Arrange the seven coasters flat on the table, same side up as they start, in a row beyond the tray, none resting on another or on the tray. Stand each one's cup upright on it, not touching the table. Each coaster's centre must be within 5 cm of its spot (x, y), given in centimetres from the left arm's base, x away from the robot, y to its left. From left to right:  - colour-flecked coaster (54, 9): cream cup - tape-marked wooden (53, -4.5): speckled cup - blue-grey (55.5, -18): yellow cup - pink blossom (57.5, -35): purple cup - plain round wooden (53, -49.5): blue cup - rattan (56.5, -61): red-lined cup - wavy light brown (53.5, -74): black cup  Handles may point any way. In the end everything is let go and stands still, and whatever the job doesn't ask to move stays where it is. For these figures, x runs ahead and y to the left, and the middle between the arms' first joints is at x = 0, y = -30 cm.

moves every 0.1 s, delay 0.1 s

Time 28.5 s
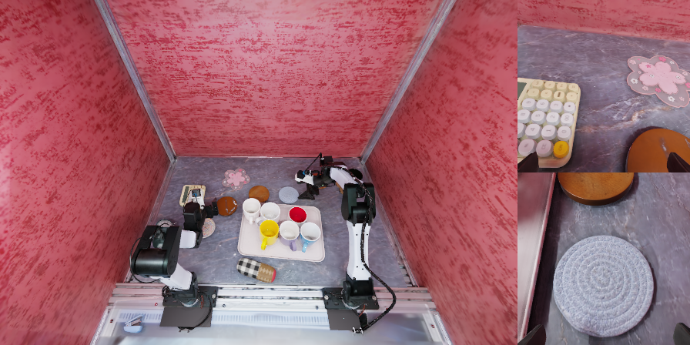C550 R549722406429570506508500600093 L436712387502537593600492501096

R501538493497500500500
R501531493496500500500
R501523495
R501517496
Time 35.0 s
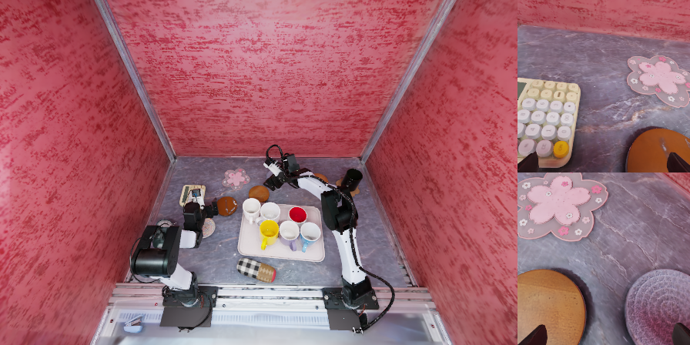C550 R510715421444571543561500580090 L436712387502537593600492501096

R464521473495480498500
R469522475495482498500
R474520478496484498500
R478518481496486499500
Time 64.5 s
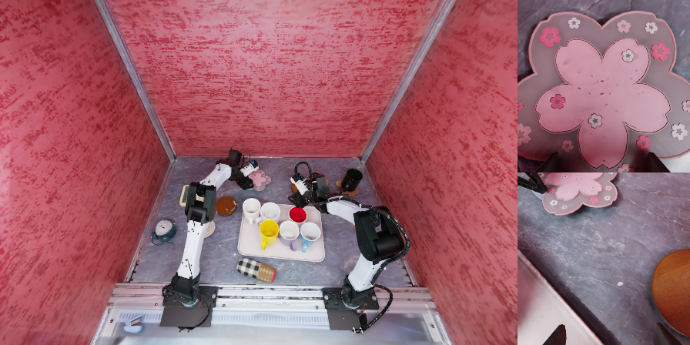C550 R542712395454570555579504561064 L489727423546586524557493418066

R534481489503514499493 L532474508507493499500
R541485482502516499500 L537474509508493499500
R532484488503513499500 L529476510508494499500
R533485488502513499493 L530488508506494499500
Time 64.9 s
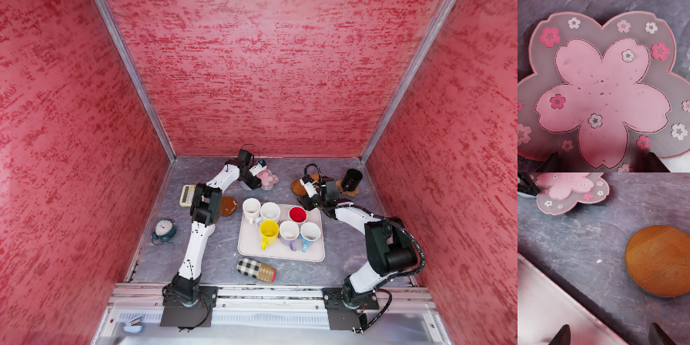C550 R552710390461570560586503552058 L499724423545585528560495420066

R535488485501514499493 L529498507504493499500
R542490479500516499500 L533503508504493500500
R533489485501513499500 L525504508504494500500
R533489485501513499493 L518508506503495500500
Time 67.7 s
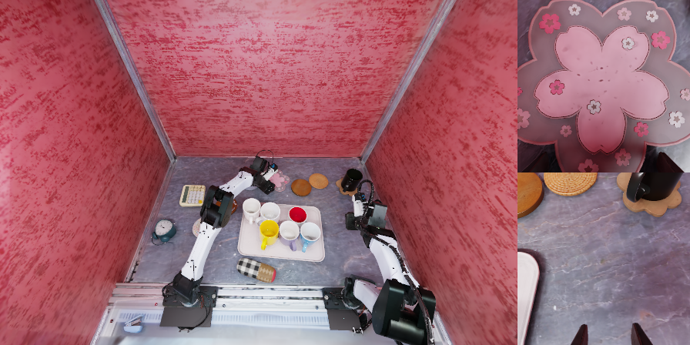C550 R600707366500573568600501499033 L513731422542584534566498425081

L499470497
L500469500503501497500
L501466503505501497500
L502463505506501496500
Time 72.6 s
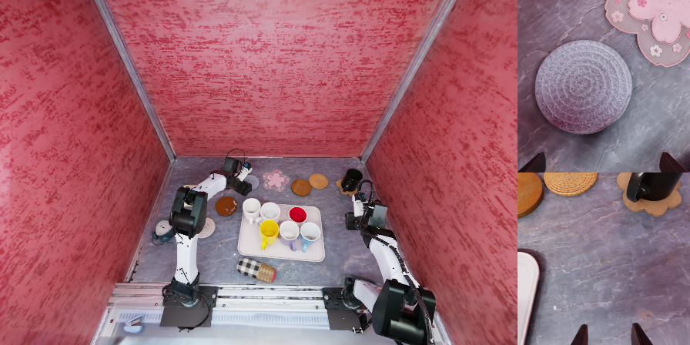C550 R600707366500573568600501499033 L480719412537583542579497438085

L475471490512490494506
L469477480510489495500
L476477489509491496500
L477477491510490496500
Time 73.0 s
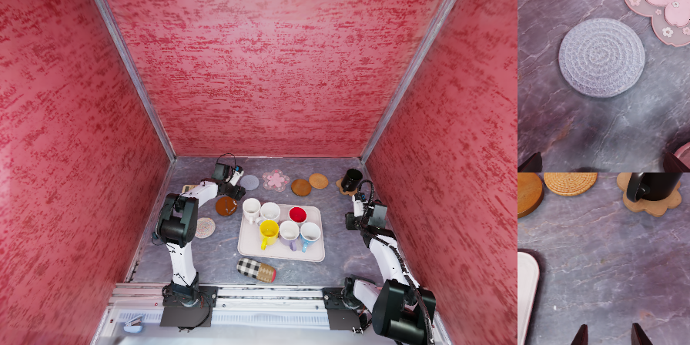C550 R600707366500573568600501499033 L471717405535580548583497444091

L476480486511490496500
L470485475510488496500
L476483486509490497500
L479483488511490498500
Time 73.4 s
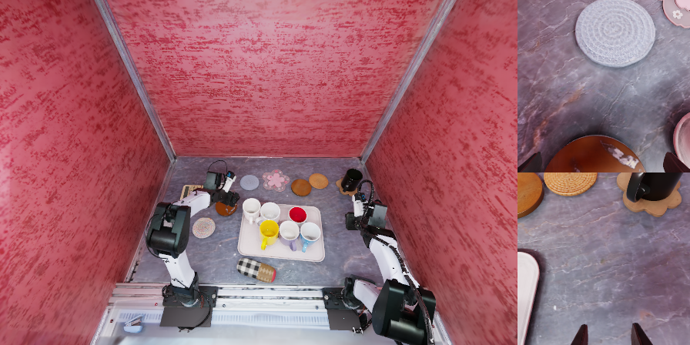C550 R600707366500573568600501499033 L464718397534578553587496451091

L481487484512489498500
L477494472510488498500
L481491483509490498500
L486489490510491498505
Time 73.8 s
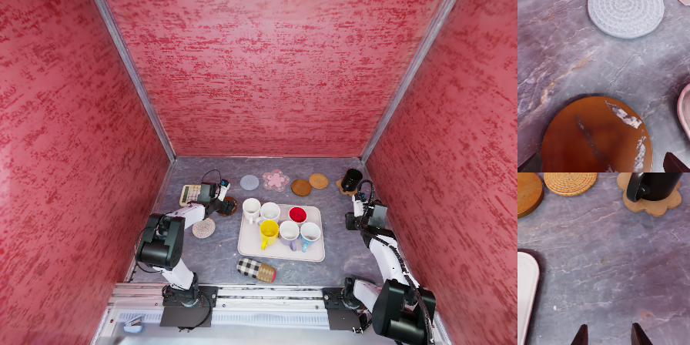C550 R600707366500573568600501499033 L459720388530576558590497457091

L490490492510492498505
L491495486509492498500
L492494488508492499500
L494491493508493499500
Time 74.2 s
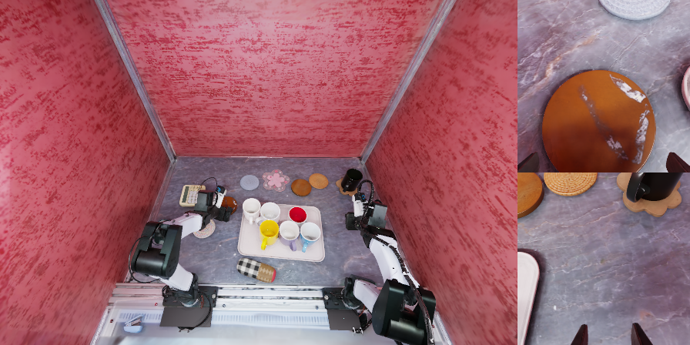C550 R600707366500573568600501499033 L456723382528574562592497461095

L495489497508494499500
L496489498508494499500
L497491497507495499500
L498491497507496499500
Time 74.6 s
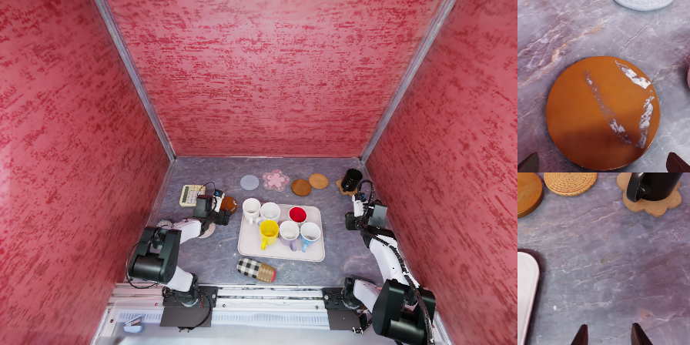C550 R600707366500573568600501499033 L455724379525572564594498465095

L499491497507496499500
L500491497507496499500
L500490499506497499500
L499489502506497499500
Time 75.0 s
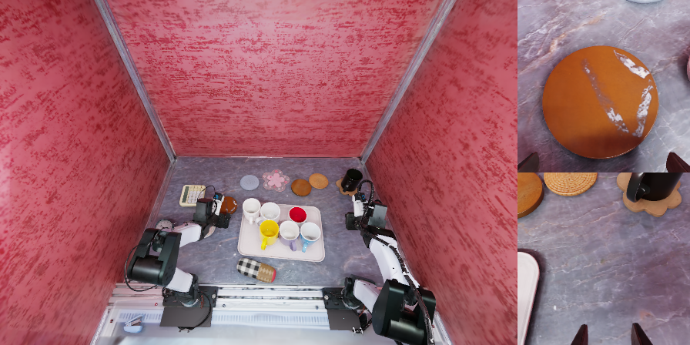C550 R600707366500573568600501499033 L455725376525571565594498466095

L499487504506497499500
L498488504505497499500
L498489503505497499500
L499489502505497499500
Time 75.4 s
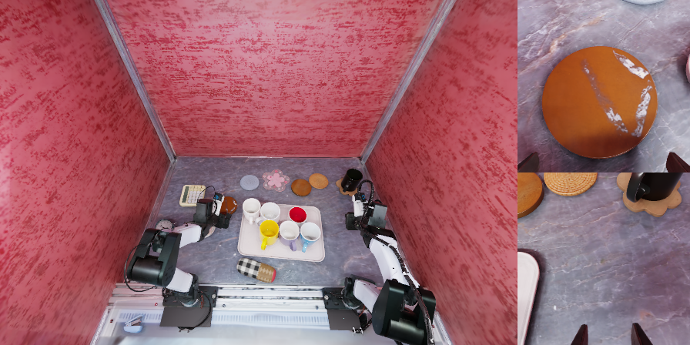C550 R600707366500573568600501499033 L455725376525571566594498466095

L499490502504498499500
L499494501
L500497501
hold
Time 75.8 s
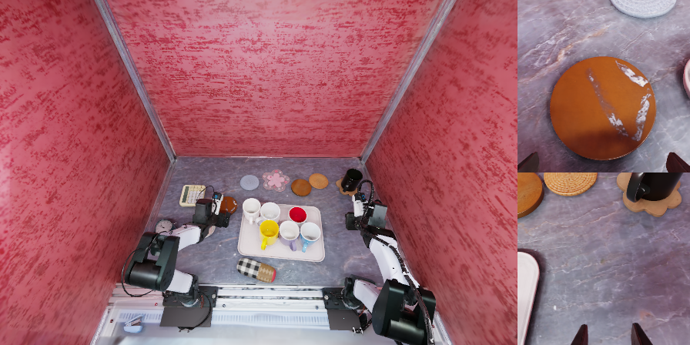C550 R600707366500573568600501499033 L455722377524568569595499468095

hold
hold
L500507501
L501513502
L501523503
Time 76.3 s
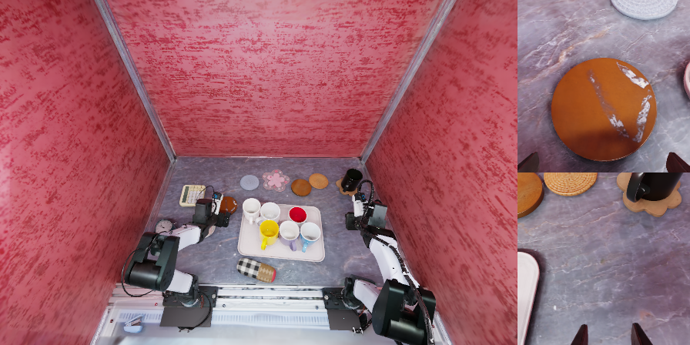C550 R600707366500573568600501499033 L454722377524567570595499468095

L501531502
L500528500
L500519500
L501508502
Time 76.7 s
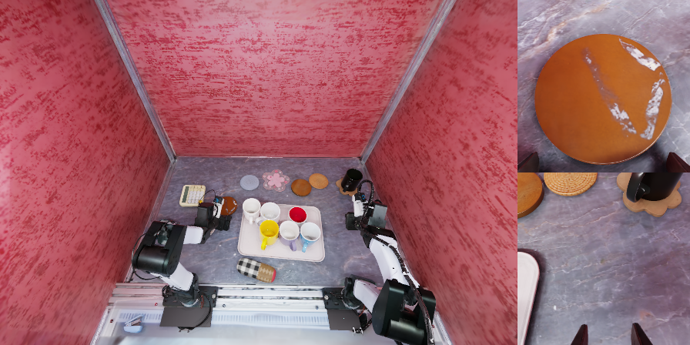C550 R600707366500573568600501499033 L454731377524569569595499468095

L500506501
L500506499
L500507499
L503511503497501500500
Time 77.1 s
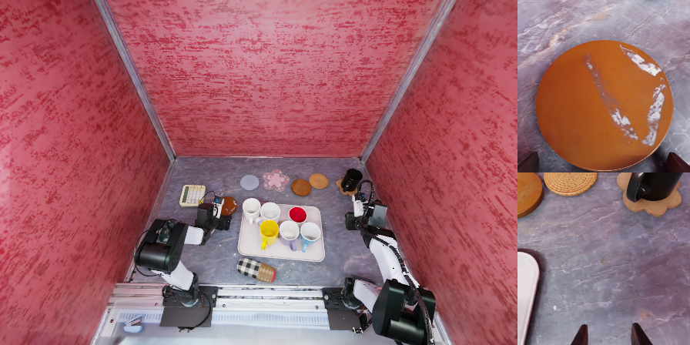C550 R600707366500573568600501499033 L454730378524566571595499468095

L505515507495503500500
L503514520494504500500
L501515528493505500500
L498516533492505500500
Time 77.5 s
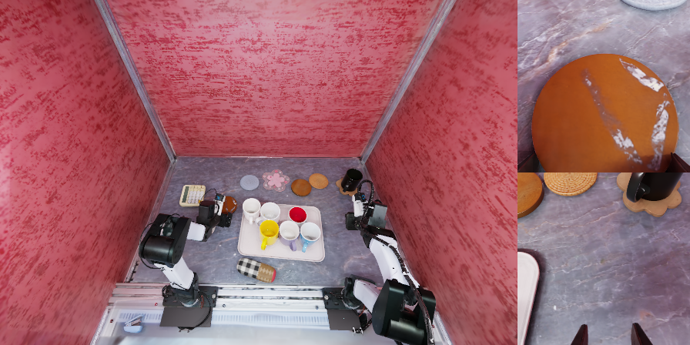C550 R600707366500573568600501499033 L456731384525565572595500467095

L494517534492505500500
L494517521491505501500
L494518521491505501500
L495518522491506501500
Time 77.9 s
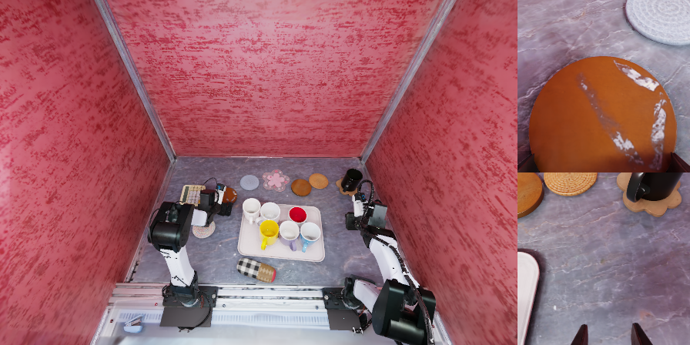C550 R600707366500573568600501499033 L455731397527565571594499466095

L495518520491505500500
L495519522491505500500
L495520523491506500500
L496520519491505500500
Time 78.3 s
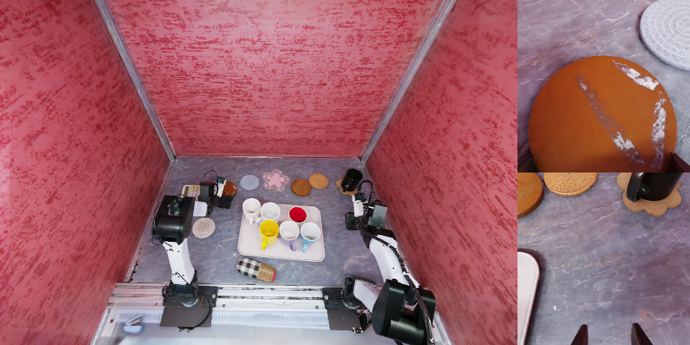C550 R600707366500573568600501499033 L454731408528565570593499463095

L497520520491505500500
L499521522490506500500
L500521519491506500500
L502522520491506500500
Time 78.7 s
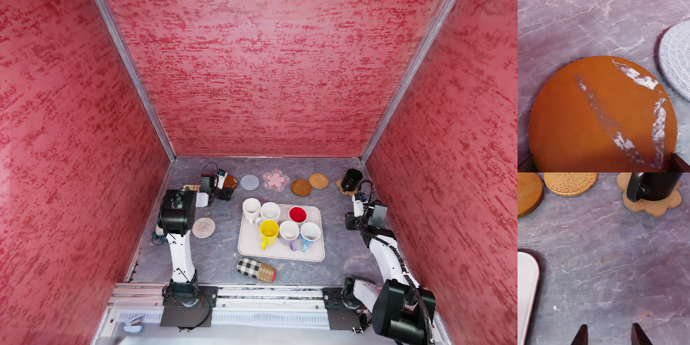C550 R600707366500573568600501499033 L453731420530565569592500460095

L505522521490506500500
L506523518490505500500
L510522518491505500500
L514521518491505500500
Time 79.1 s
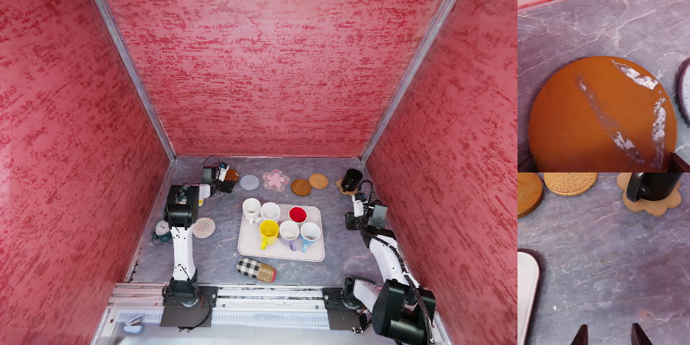C550 R600707366500573568600501499033 L454731431532566568591500458095

L513521518491505500500
L516518517493505500500
L517515515494505500500
L513511509495504500500
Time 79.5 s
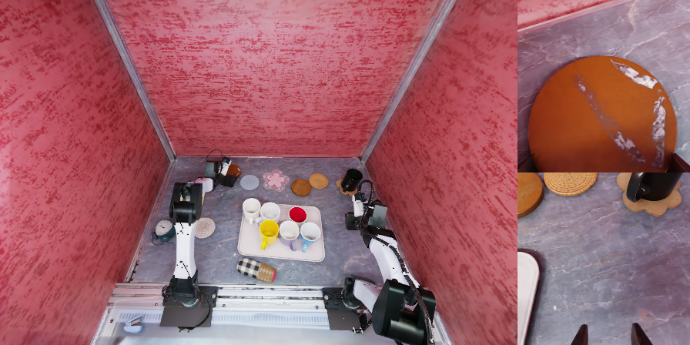C550 R600707366500573568600501499033 L457731440533566568590500456095

L508508504496503500500
L501504495496503500500
L498499492497502500500
L497485489497502500500
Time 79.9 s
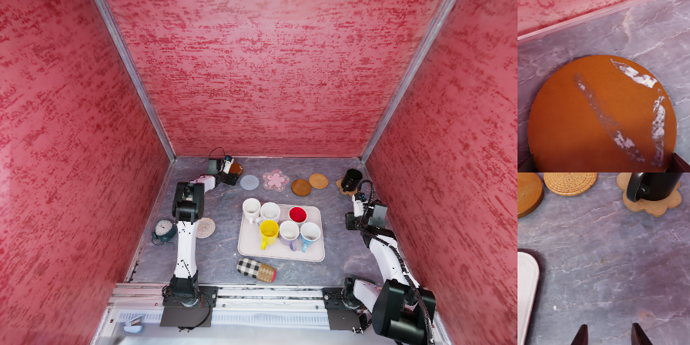C550 R600707366500573568600501499033 L459731443534566567589500455096

L496471486497503500500
L497465487497503500500
L499462492499503500500
L499473495
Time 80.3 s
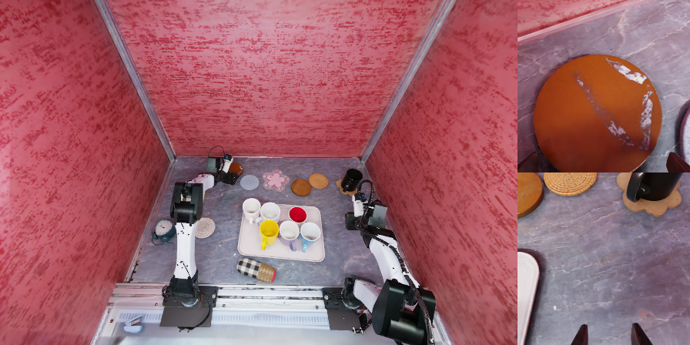C550 R600707366500573568600501499033 L459726440534568565589499455096

L499484496499503500500
L499489497
L499487499
L500486500
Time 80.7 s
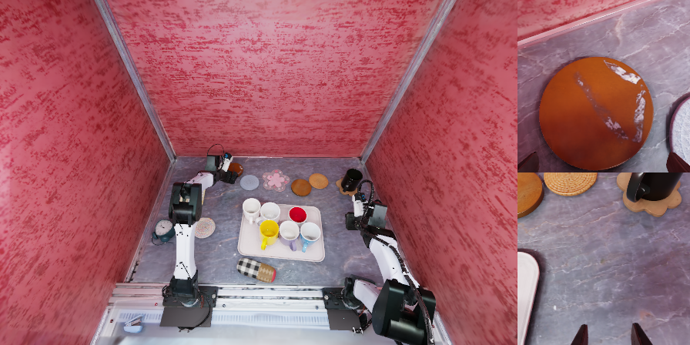C550 R600707366500573568600501499033 L459724439534569564589498455096

L500486501
L499485502
L498486502
L498489502
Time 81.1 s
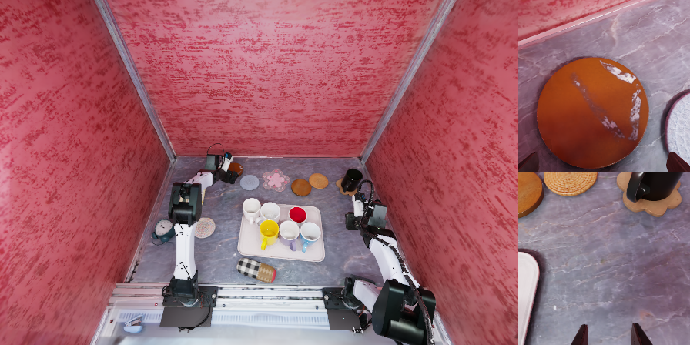C550 R600707366500573568600501499033 L459722438535569563588498453096

L499496501
hold
L501504499
L500504499
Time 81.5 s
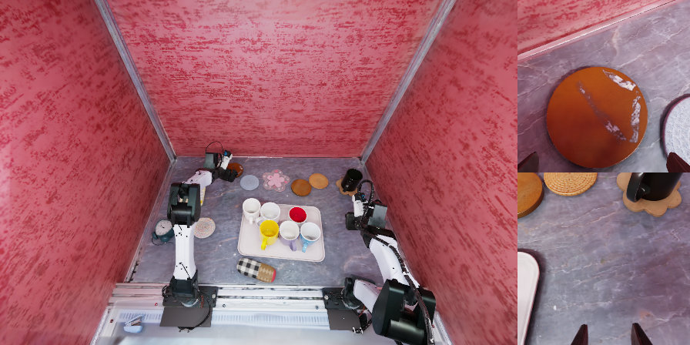C550 R600707366500573568600501499033 L459719439536568564588499452096

L500504499
L500504499
L500504499
L500504499
L500504499
L500504499
L500503499
L500503499
L500503499
L500503499
L500503499
L500503499
L498500493
L496496486499499500500
L492490474500498500500
L489477469503497500500
L487468470506496500500
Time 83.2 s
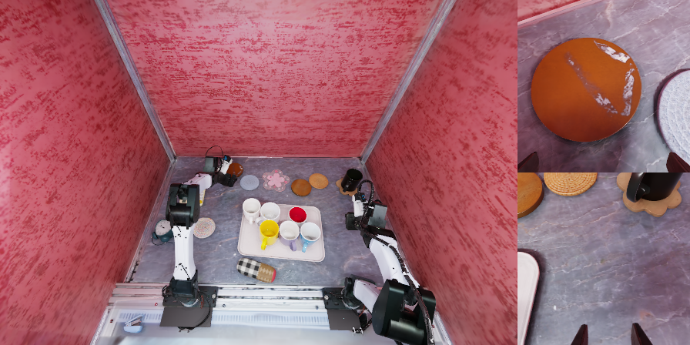C550 R600707366500573568600501499033 L458724431535572560588496453096

L485468473507496500500
L484474471506495500500
L483482467505495500500
L487487479504496500500
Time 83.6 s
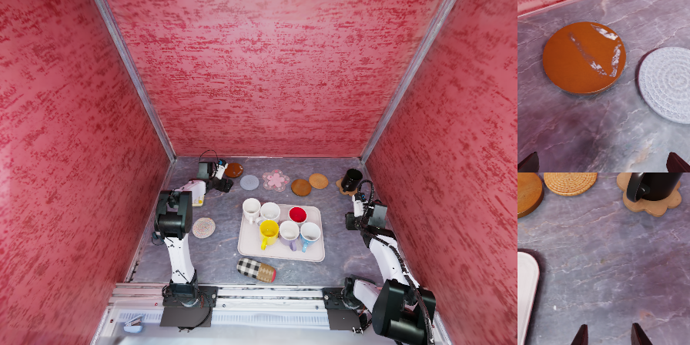C550 R600707366500573568600501499033 L454718418534571562589497454096

L488487480504496500500
L487487478505495500500
L485489466503495500500
L487488478504495500500
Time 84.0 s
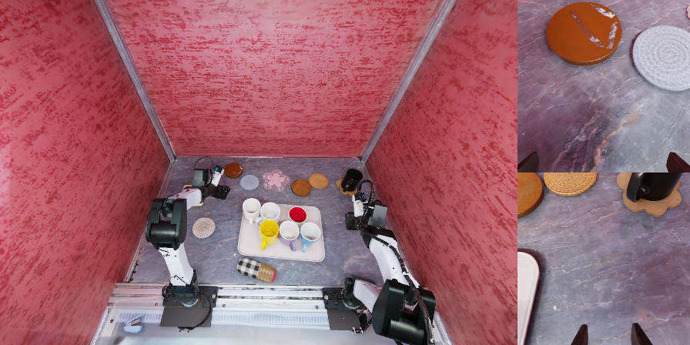C550 R600707366500573568600501499033 L451717408533571563590497456096

L487487480504496500500
L486490476504495500500
L484494465503495501500
L488493477503496501500
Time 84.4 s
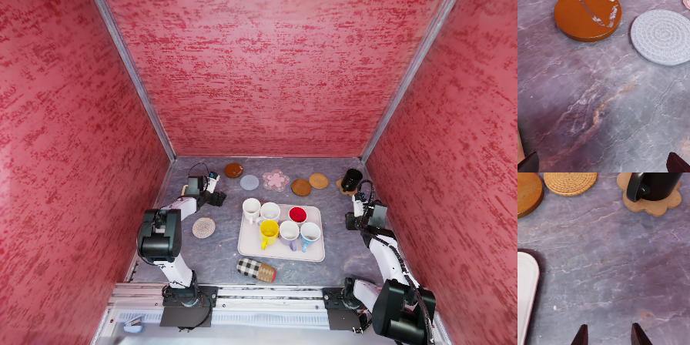C550 R600707366500573568600501499033 L447716397531570564591497459096

L489492479503496501500
L487495475503496500500
L484499463502496500500
L488497475502497500500
